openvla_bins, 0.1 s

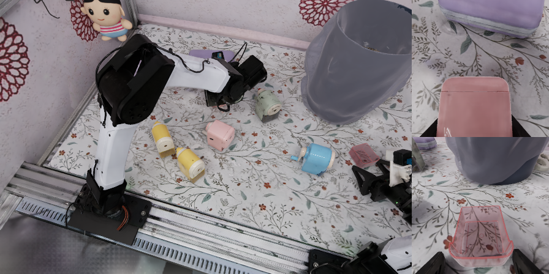R 457 84 741, -27 -56 78, 96 -23 16, 73. L 41 -141 844, -15 -16 98, 97 -19 11, 55. Camera 695, -2 -53 -85

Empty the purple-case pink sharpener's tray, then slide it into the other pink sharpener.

128 123 117 128 127 128 210 129 124 119 129 134 136 84
